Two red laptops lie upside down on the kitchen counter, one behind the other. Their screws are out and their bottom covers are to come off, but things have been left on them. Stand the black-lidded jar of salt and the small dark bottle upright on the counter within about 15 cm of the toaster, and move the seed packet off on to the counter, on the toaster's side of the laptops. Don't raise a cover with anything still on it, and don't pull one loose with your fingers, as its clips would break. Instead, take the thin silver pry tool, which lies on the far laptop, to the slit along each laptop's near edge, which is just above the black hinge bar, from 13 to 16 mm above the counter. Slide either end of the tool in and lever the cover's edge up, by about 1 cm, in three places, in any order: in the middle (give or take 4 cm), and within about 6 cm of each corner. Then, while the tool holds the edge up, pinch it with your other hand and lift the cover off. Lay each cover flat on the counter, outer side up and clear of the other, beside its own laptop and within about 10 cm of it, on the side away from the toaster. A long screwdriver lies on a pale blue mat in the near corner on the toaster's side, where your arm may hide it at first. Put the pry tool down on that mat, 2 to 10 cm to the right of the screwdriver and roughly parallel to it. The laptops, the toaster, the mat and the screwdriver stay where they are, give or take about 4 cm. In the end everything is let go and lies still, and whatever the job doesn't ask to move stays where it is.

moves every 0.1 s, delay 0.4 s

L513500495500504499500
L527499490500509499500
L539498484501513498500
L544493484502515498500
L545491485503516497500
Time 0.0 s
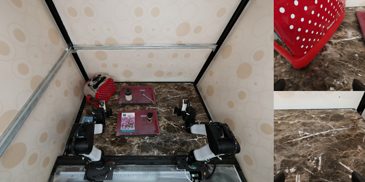C551 R594706375509537593600497492094 L430710372483546587599510514094

L532492490503511498500
L532494488502511498493
L535495487502512497493
L542493484502515497500
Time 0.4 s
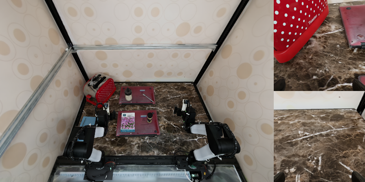C551 R594706375509537593600497492094 L440711367494547588600509502094

L532494488502511497500
L532494488502511497500
L535495487501511496500
L542494483502514496500
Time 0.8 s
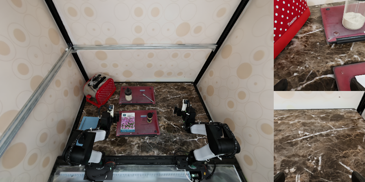C551 R594706375509537593600497492094 L451711363507546589599508488088

L532493488502511496500
L531493488502510496495
L534492487502511496495
L543492484502514496500
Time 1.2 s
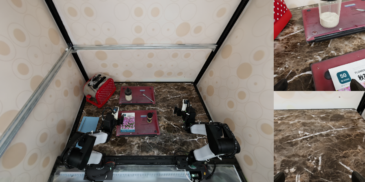C551 R594706375509537593600497492094 L462710359519545587597506475088

L531492488503510496500
L531491489503509495500
L534491488503511495500
L543491485502514495500
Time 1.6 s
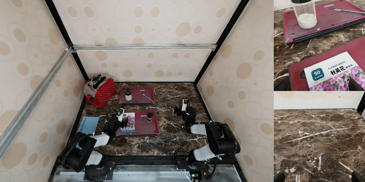C551 R594707375509537593600497492094 L473710354532545583593505462083

L532493490502510496500
L533491491502510495494
L538487492503511494494
L544485490504513493500
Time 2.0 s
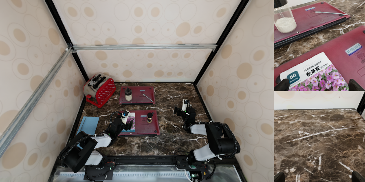C551 R594707375509537593600497492094 L484710349543544579587503451083

L538484494504510493500
L533484496504509493500
L529484497504508494500
L529484497503508494500
